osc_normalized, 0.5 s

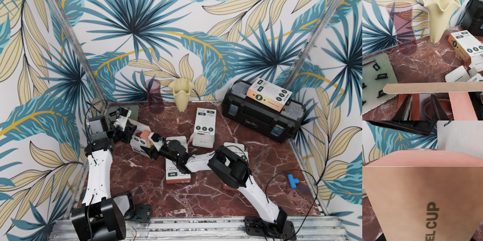R 302 279 109, 36 93 -3, 93 -36 -1, 56. L 317 329 220, 81 -31 -50, -36 -93 1, 24. Camera -135 55 883, 61 6 -79, 10 -100 0

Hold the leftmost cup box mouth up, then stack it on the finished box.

[0.000, 0.000, 0.000, 0.000, 0.000, 0.000, -0.21, 0.161, -0.055, 0.007, -0.004, -0.005, -0.006, 0.46]
